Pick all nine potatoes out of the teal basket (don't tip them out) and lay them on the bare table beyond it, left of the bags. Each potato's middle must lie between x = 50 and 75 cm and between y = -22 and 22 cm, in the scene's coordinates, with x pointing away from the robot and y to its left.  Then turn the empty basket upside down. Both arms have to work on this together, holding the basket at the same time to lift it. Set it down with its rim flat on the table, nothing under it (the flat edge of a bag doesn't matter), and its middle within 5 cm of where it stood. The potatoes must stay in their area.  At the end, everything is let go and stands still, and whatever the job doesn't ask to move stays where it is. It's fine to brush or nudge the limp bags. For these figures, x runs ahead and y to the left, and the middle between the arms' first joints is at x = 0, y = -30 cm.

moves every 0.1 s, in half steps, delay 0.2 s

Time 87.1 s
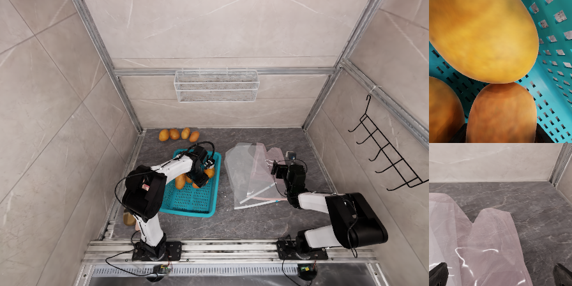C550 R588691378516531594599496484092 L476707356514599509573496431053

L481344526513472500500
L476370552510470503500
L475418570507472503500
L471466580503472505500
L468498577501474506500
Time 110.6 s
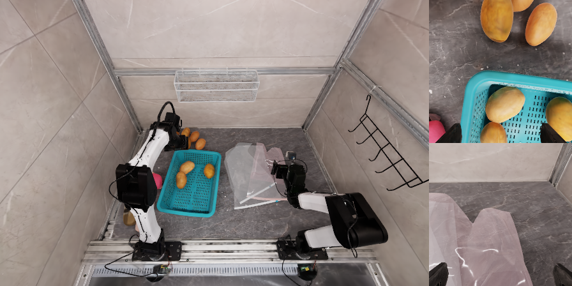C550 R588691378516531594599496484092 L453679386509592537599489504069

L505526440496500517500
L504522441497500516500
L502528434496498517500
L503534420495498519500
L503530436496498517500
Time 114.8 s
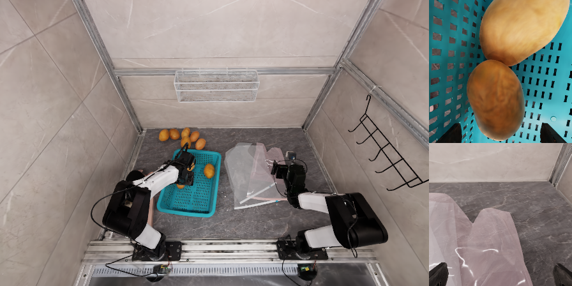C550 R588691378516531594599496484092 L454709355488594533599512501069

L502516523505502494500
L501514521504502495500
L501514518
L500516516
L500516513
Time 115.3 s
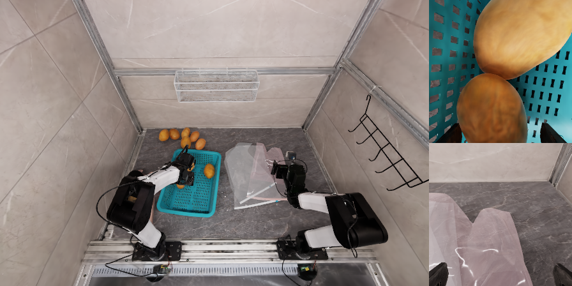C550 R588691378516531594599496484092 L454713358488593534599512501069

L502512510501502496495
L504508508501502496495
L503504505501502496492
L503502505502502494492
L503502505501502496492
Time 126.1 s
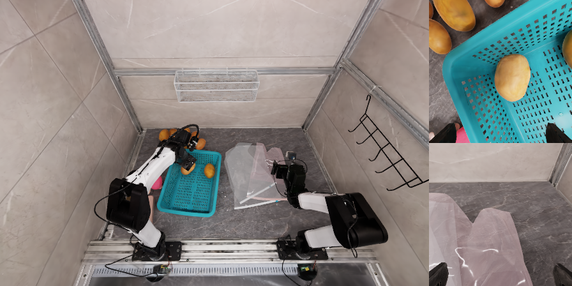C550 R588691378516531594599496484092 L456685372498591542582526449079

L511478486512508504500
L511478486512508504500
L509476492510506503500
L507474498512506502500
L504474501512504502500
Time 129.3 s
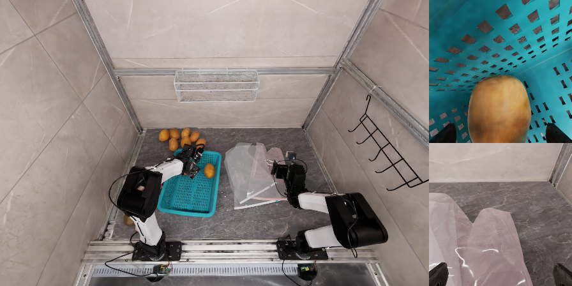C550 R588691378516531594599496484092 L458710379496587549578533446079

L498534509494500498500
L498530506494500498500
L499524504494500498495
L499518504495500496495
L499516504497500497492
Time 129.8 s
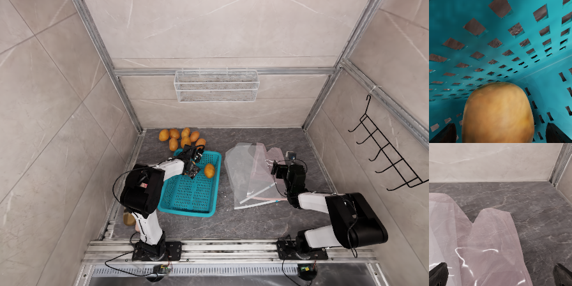C550 R588691378516531594599496484092 L458713380496587549578533446078

L499516504497500497492
L499516502496500499492
L500516500494500498492
L501512498494500498492
L504506498496500499492
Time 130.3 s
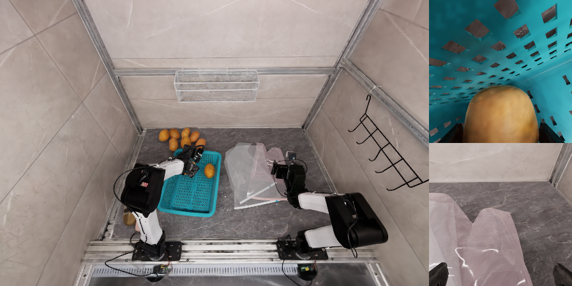C550 R588691378516531594599496484092 L457714381497587549578533447064

L503504497496500499492
L503504497497500497492
L503504497498500499492
L503504497498500499495
L503504497498500499495
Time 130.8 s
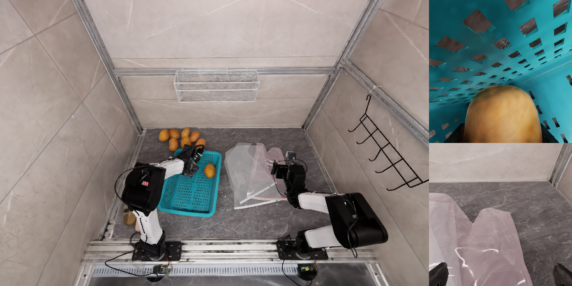C550 R588691378516531594599496484092 L457715381497588548578532446058

L503504497498500499506
L503504497
L503504497
L503502497
L501502496
L501502496
L501502496
L501504496
L501502496
L500502497
L500502497
L500502497
L501502496
L501502496
hold
L500502497
hold
hold
hold
L500502497
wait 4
L499468494
L499434492
L499388489501496498500
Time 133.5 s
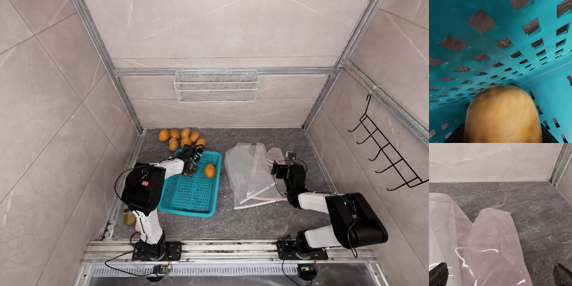C550 R588691378516531594599496484092 L457715381497588548578532447058

L496346492507490498500
L497354513517490498500
L486344527521482496500
L471350526519476495500
L447368540517472495500
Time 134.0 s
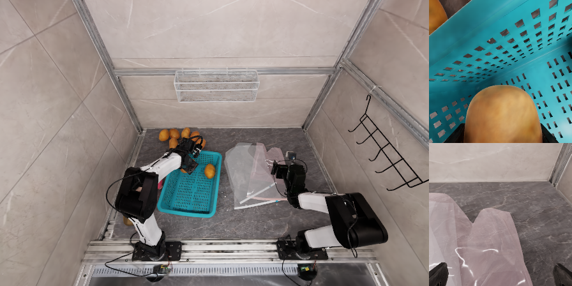C550 R588691378516531594599496484092 L458701377500591542580525446058

L430378554519470495500
L415396560519470495500
L416426563518474497500
L421452570517476498500
L420472574515478497500
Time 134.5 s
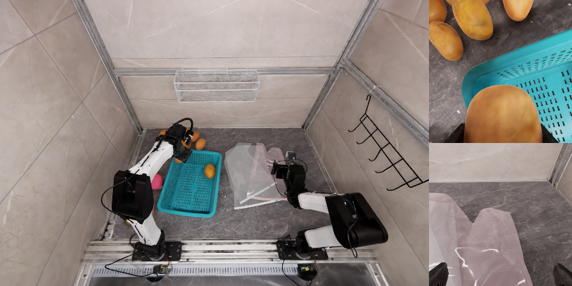C550 R588691378516531594599496484092 L449684383499590544590520461058

L443472562516484500500
L440462565520484501500
L437454572523482500500
L425454586524480499500
L434458572522482502500
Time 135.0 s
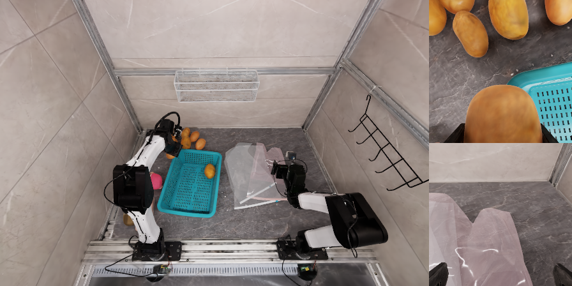C550 R588691378516531594599496484092 L439686390499591542594515470058

L431462570520482504500
L432462571520482504500
L422460584522478502500
L432460568520482504500
L427462565519480502500
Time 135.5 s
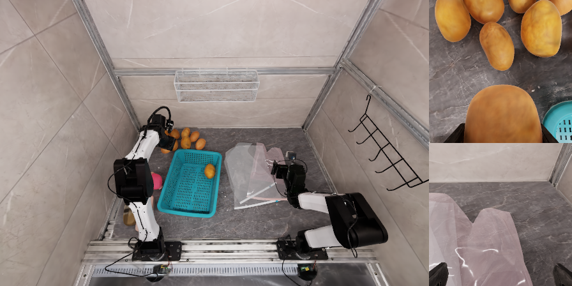C550 R588691378516531594599496484092 L429688401499590544597511481058

L427462565519480502500
L419462578520478501500
L430464561517482504500
L429470559516482505500
L428472560515480504500
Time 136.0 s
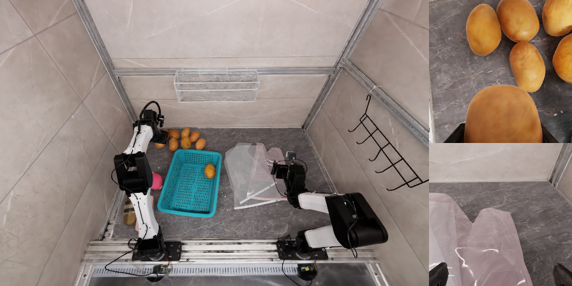C550 R588691378516531594599496484092 L417689410498589546599506492058

L417472574517478504500
L429472559516482505500
L430488549515480504500
L434500547513480503500
L428506563516478503500
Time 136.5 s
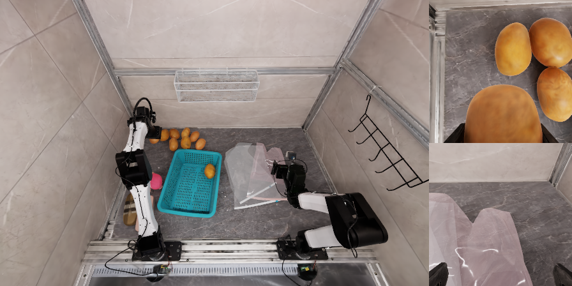C550 R588691378516531594599496484092 L409691418497588547600503501058

L432526558516474503500
L439540546513472503500
L451542538513474503500
L460518540518480507500
L463516537518482509500
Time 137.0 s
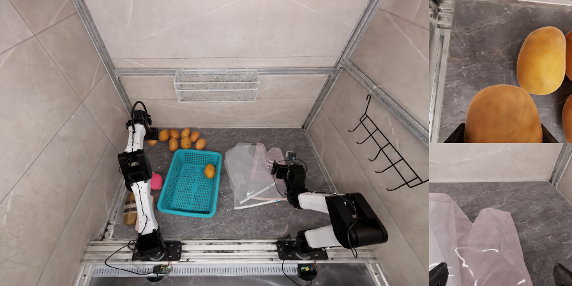C550 R588691378516531594599496484092 L402704424497589545599496514058

L464510535520484511500
L463506537521486512500
L463500537520488514500
L463492537520488514500
L463486537519488515500
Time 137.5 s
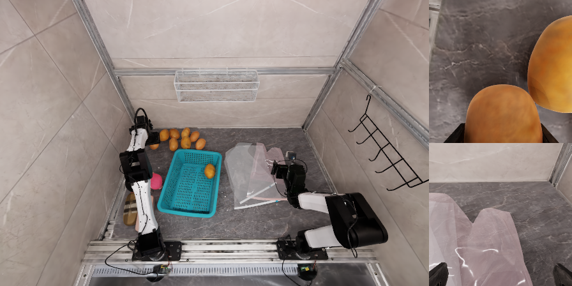C550 R588691378516531594599496484092 L402714425497589545598493520058

L464490532517490514500
L465494528516490515500
L466496526514490514500
L466496526514490514500
L464496525513490516500
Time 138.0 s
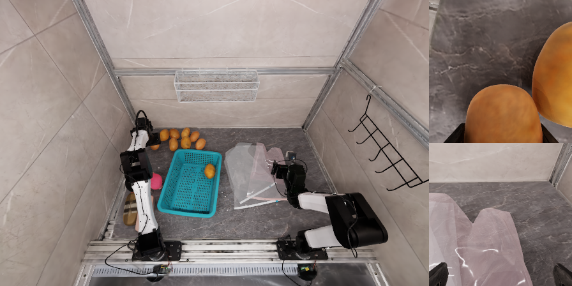C550 R588691378516531594599496484092 L402715426497588547597492522058

L466496524511492514500
L467496522511492514500
L466496519510492516500
L466496519510492516500
L466496519510494516500
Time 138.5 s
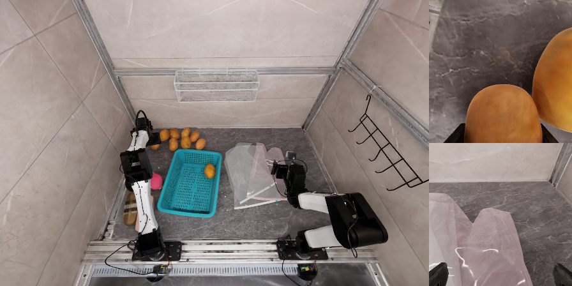C550 R588691378516531594599496484092 L402715427496588548597491523058

L466496519510494516500
L466496519510494516500
L466496519510494516517
L468496518509494515517
L469494516509494515511
L469484519510494513500
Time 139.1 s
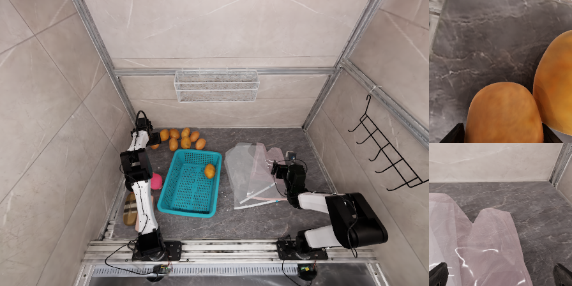C550 R588691378516531594599496484092 L401716427496587549597491523069

L473478517510496513500
L482480513508496509500
L492458504505498504500
L499436494
L505394484501502496500
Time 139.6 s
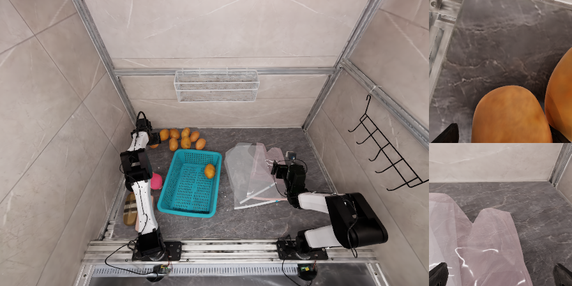C550 R588691378516531594599496484092 L398717429490585551597496526074

L509354476501504493500
L523324465502506488500
L525354466500506490500
L543360450497508487500
L562388439494508485500
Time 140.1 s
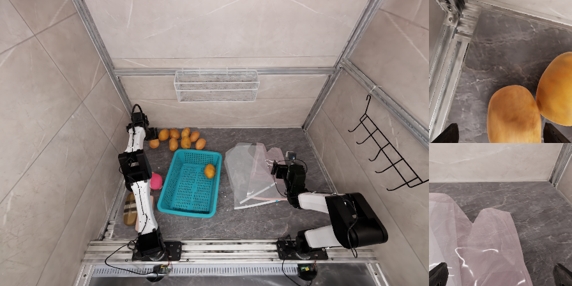C550 R588691378516531594599496484092 L397703428490585551596495526074

L578402429493508484500
L588406427497508485500
L599420431500508484500
L607436437503508484500
L606448445504508485500
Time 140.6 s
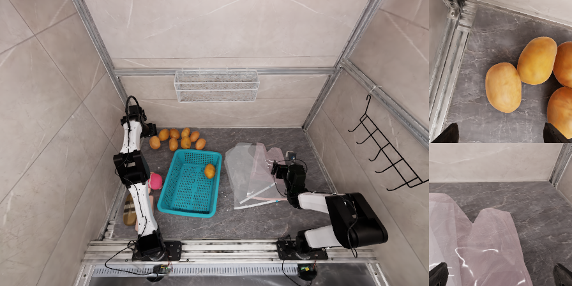C550 R588691378516531594599496484092 L403689418495588547597492525074

L576456466506504487500
L574454469509504486500
L577454465509502486500
L591458448506504487500
L577450462509504489500
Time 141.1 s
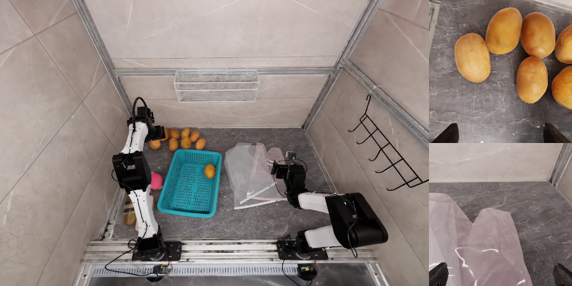C550 R588691378516531594599496484092 L417686409502589545597487522074

L579448466510504488500
L577452462510502488500
L588462448504502485500
L572462458504502488500
L575458461507504488500
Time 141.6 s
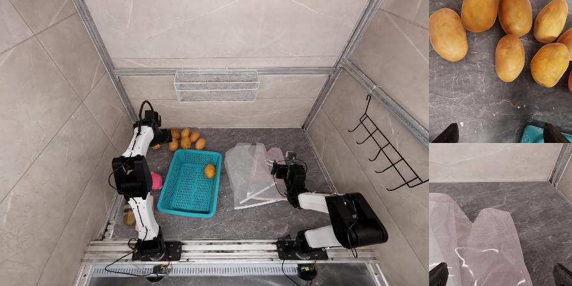C550 R588691378516531594599496484092 L430685401506590544597484520074

L575462455506502487500
L585466443504502485500
L569462456504502488500
L572462458506502487500
L572464455506502487500
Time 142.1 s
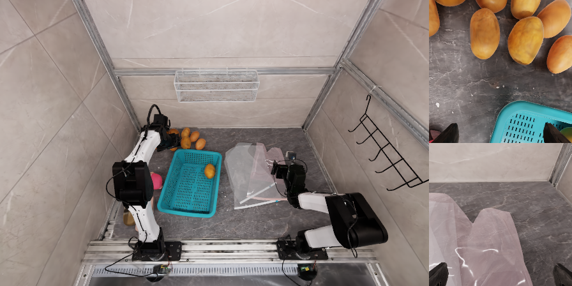C550 R588691378516531594599496484092 L443684393511590543596480518074

L582472440501502486500
L567470452502502488500
L568470454503502487500
L567474452503500487500
L579480440501500486500
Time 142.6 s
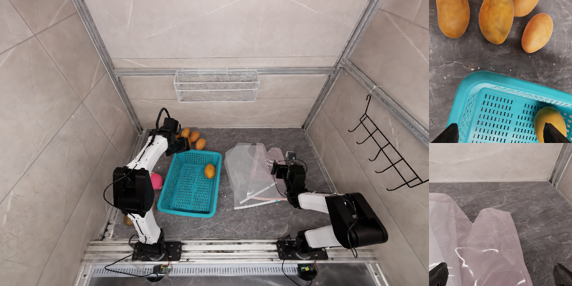C550 R588691378516531594599496484092 L456682386516589543596475515074

L565476452502500488500
L566474453502500488500
L565476452502498488500
L568482444502498488500
L559482450502500488500
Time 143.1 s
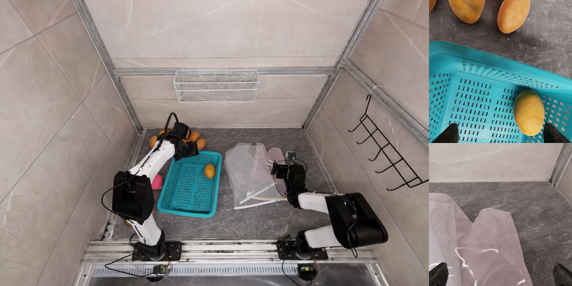C550 R588691378516531594599496484092 L467683379521589542595471515074

L550480458503500490500
L539480465503498490500
L538480466502498491500
L538480466502500491500
L532478470502500491500
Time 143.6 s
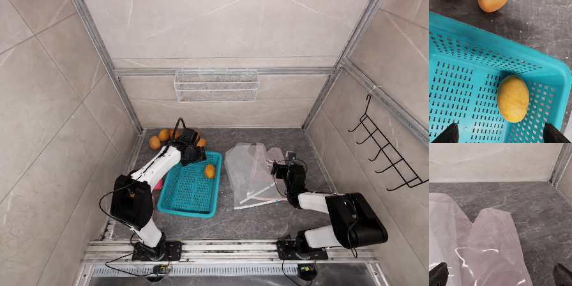C550 R588691378516531594599496484092 L477684372524588541594468514074

L523480472502498494500
L520480475502498494500
L520480475502500494500
L520480475502500494500
L519480474502500494500
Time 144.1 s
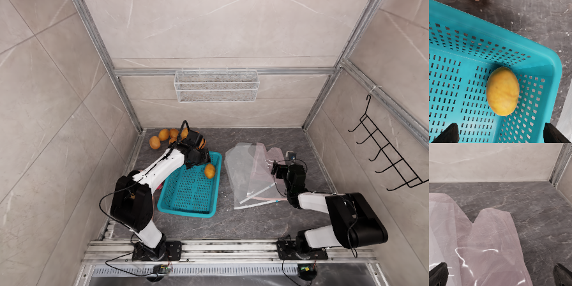C550 R588691378516531594599496484092 L482685369526588540593466514074

L514478476
L509478479
L505478484
L505478484
L505478484
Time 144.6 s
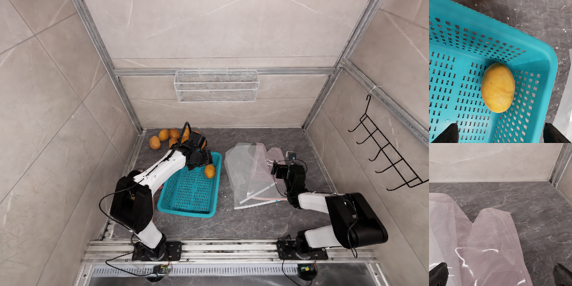C550 R588691378516531594599496484092 L484685368527587540593465514074

L504478483
L503482484
L500490487
L499502492
L501508493
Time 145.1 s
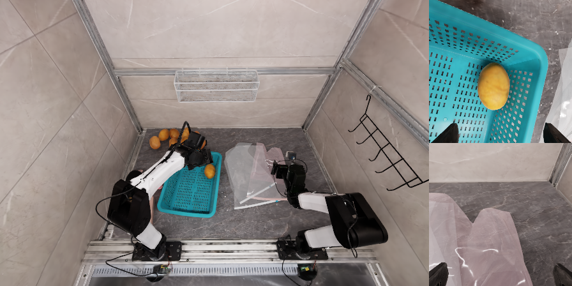C550 R588691378516531594599496484092 L485681367529586543592463513074

L499508494
L500506497
L501506498
L500504500
L502504501
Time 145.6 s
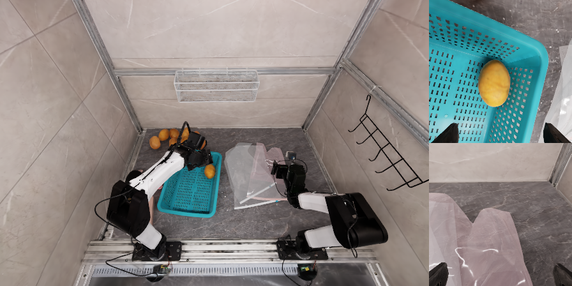C550 R588691378516531594599496484092 L485681366528586542592463514074

L502504501
L502504501
L502504501
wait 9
L505528504
L508558506
L512584510
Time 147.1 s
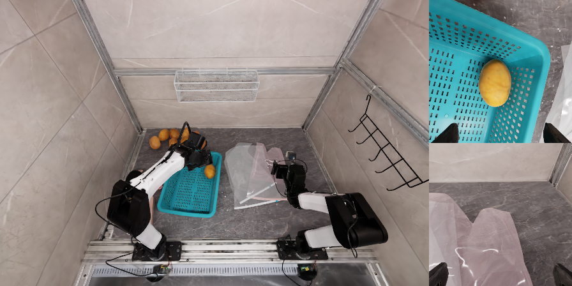C550 R588691378516531594599496484092 L485683366528587541592464514074

L513558513
L520546526508500496500
L524540537512500494500
L525554539509500495500
L519548528505498497500
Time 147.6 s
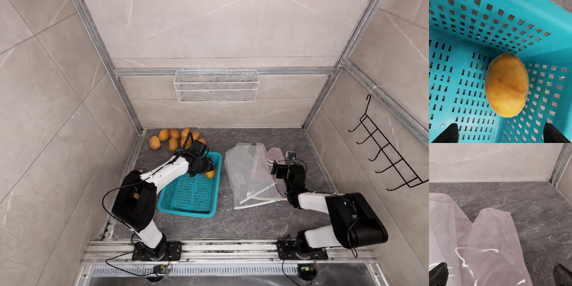C550 R588691378516531594599496484092 L486697365527589538593466515074

L517538529508498496500
L518522532509498495500
L518520532509500495500
L516522528507500498500
L512518523507500498500
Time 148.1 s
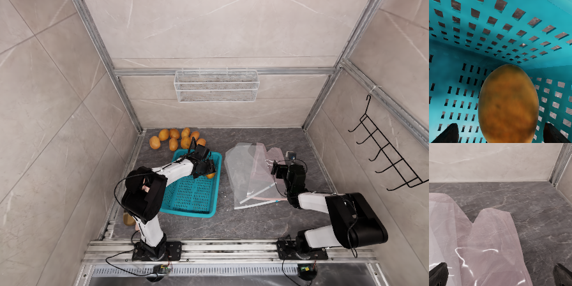C550 R588691378516531594599496484092 L488707369527588539593465514074

L512512520507500498500
L509510518
L507510516
L509512515
L507514513
